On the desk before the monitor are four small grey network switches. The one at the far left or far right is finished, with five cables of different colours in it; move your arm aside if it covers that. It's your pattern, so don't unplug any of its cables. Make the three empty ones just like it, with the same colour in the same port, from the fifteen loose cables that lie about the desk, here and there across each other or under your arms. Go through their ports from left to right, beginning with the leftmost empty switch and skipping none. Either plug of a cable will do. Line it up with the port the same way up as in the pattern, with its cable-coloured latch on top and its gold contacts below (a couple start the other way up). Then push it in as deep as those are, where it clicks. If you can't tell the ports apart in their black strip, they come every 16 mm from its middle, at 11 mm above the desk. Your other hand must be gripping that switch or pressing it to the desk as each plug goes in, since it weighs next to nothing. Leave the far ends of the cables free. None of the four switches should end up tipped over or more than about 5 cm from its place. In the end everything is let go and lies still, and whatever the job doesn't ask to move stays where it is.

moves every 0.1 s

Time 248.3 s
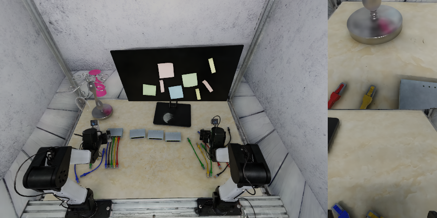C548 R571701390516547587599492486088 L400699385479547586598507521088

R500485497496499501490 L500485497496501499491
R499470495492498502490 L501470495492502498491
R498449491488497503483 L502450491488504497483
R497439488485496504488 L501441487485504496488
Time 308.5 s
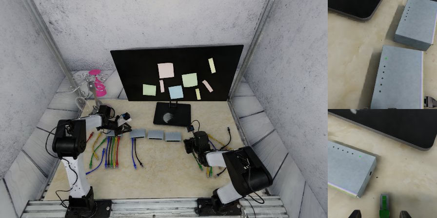C548 R533709377473562574594499535036 L446705396573563525531501405015

R499489502
R499496499
R499497500
R499495501
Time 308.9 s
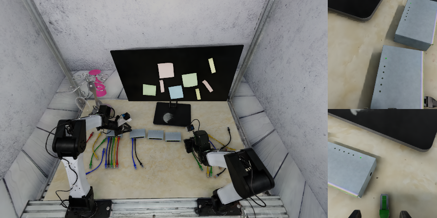C548 R533708377473563573594499535036 L446705396573563525531501405015

R499494502
R499493502
R499493503
R499495502
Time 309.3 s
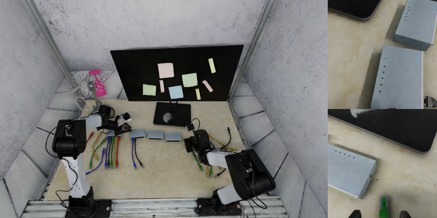C548 R533706378473563573594499535036 L446705396573563525531501405015

hold
hold
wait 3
R500505499
R500509499
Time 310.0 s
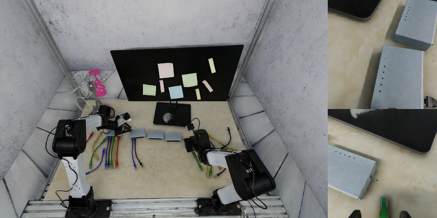C548 R533706378473563573594499535036 L446705396573563525531501405015

R500512498
R501516497499499500500
R501519496
R500519497
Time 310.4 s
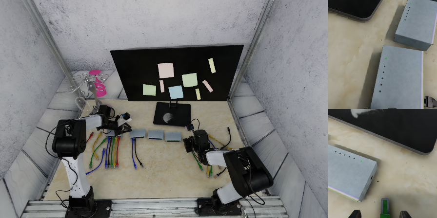C548 R532708378472562573593500536036 L446705396573563525531501405015

R500518498
R501517497
R502513497
R502510496
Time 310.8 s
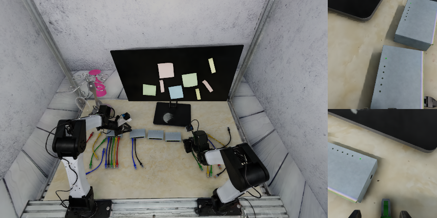C548 R532710379472562573593500536036 L446705396573563525531501405015

R502509496
R502510495
R502510495
R502509495
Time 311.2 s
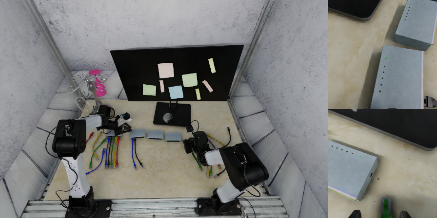C548 R532712378472562573593500536036 L446705396573563525531501405015

R501505497
R501502499
hold
hold
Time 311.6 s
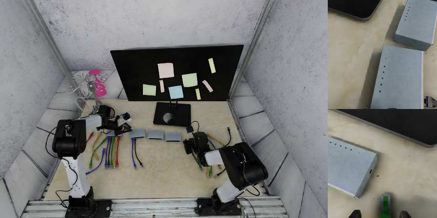C548 R533712378472563573593500536036 L446705396573563525531501405015

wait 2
R502505495498500499500
R504508491496500498500
R505510489494501497500
R505509490494501497500
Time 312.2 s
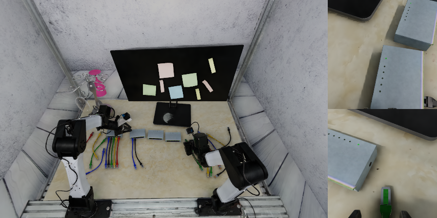C548 R533714376473565571593500536036 L446705396573563525531501405015

R505509492495501497500
R504509495497501498500
R503510497
R503511498
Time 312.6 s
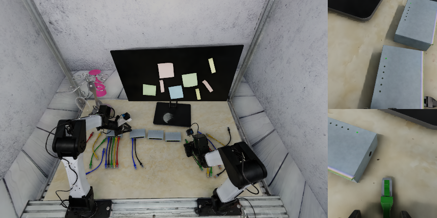C548 R534718374473568569593500536036 L446705396573563525531501405015

R503508500
R502502502
R503502501
R503502500
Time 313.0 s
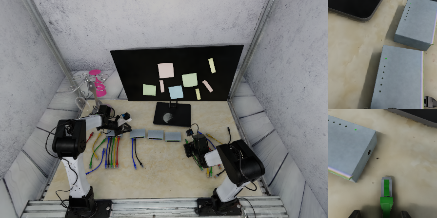C548 R534718375473567569593500536036 L446705396573563525531501405015

R502502499
R502502499
R502502499
R502502499
R501502499
R501502499
R501502499
R501502499
R501502499
R501502499
R501502499499500499464
R501502498499500500464
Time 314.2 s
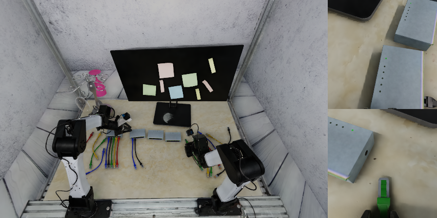C548 R534718375475567570594499535011 L446705396573563525531501405015

R500502498499500500485
R499502498499500500495
R499502498499500500495
R499502498499500500495
R498485497
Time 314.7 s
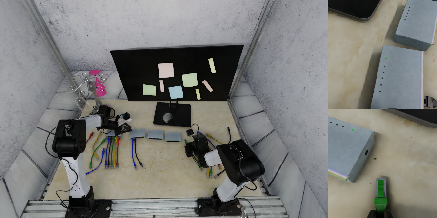C548 R534718375474567570594499535006 L446705396573563525531501405015

R496467497
R491445496499502500495
R483425501502504501495
R476420499502505501495
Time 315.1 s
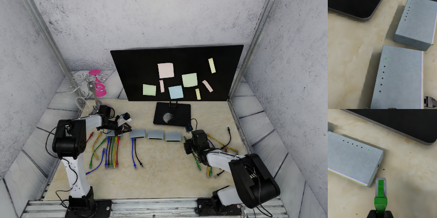C548 R530703374474567570593498536006 L446705396573563525531501405015

R476426492499507501495
R474439486497508500495
R472445484497509499495
R471454485498509499495
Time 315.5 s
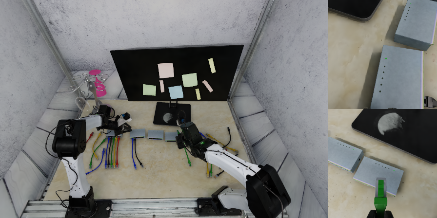C548 R518684370476568569594498535006 L446705396573563525531501405015

R473459487500510500495
R474467490501510501495
R473472491501510501495
R469474492502510502495
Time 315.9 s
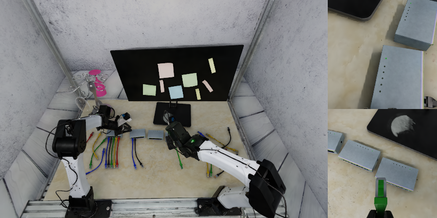C548 R507678364480571567595497532006 L446705396573563525531501405015

R466474492504509503495
R464477492505509503495
R464479492505509503495
R463481493505509504495
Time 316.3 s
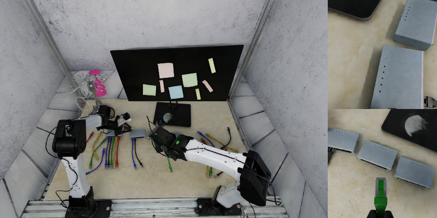C548 R496676360483572567595495530006 L446705396573563525531501405015

R462482494505509505495
R461484494505509505495
R460485494505509505495
R460488495505509505495
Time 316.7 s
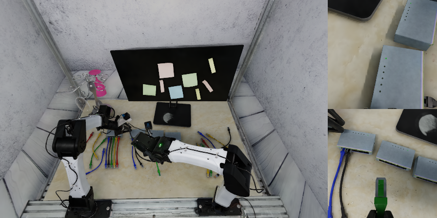C548 R481677355486572568596495526006 L446705396573563525531501405015

R461490495505508505495
R462494497505508505495
R462497498505508505495
R464504502505508505495
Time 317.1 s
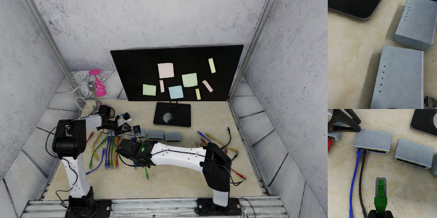C548 R470680353488571569597494522006 L446705396573563525531501405015

R466509505505507504495
R473515510505507504495
R478518514505506505495
R484520518505506506495
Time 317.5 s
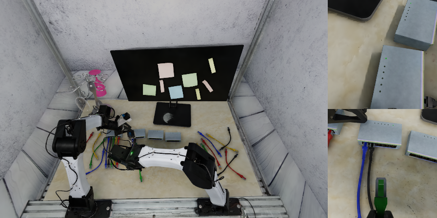C548 R461692353493572569598492518006 L446705396573563525531501405015

R486520522506505507495
R489523524506505507495
R492527527505505506495
R492529528505505505495
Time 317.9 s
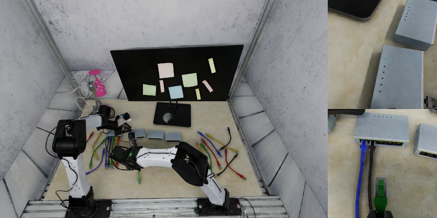C548 R460703359495572570599493514006 L446705396573563525531501405015

R491526527505504505495
R491515521505503505495
R491509521505501505495
R491505522505501505495
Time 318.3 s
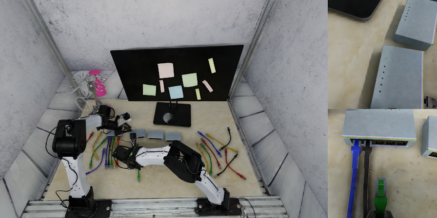C548 R459712364496571571599494511006 L446705396573563525531501405015

R491505523504501504495
R492506520504501503495
R490500518503500504495
R487493517504499505495
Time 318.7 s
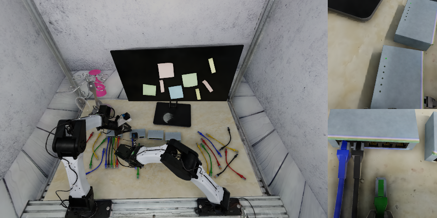C548 R461718368498571571599493510006 L446705396573563525531501405015

R486488518504499506495
R486489518504499506495
R487491517503499505495
R487492516503500505495
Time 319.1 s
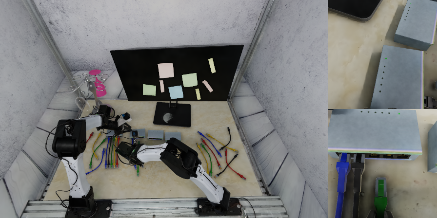C548 R460718372497570571599494510006 L446705396573563525531501405015

R487492514503500505495
R488490511503500505495
R489490509503499504495
R489490507502499504495
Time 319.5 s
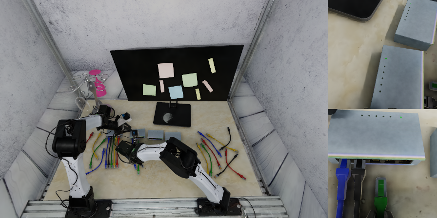C548 R460718373497570571599494510006 L446705396573563525531501405015

R489490507502499504495
R489490507502500505495
R490490507503500504495
R492491506503500504495
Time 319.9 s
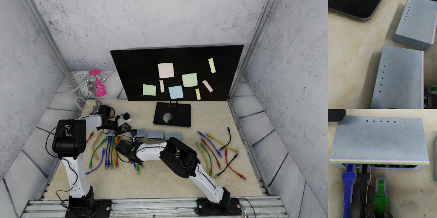C548 R458717374495570572599495511006 L446705396573563525531501405015

R495494504502500503495
R497496503
R499497502
R499498501
